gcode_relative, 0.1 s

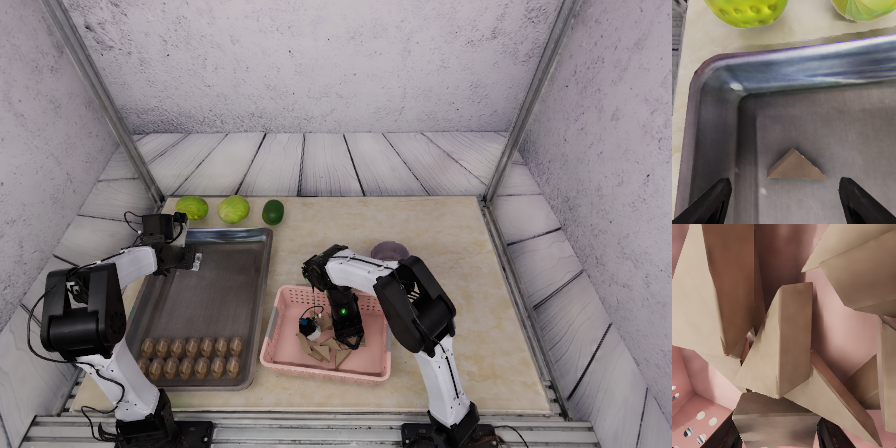R 225 -102 31, -25 -21 -94, 95 14 -28, 47. L 450 378 70, 60 12 -79, -1 -99 -16, 74. Camera -166 -79 887, 67 2 -74, 1 -100 -2

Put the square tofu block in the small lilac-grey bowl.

T1 G91 G1 X0.4 Y0.0 Z12.2 A1.8 B-2.0 C0.0 S46.3
T2 G91 G1 X0.0 Y0.0 Z0.0 A0.0 B0.0 C0.0 S73.5
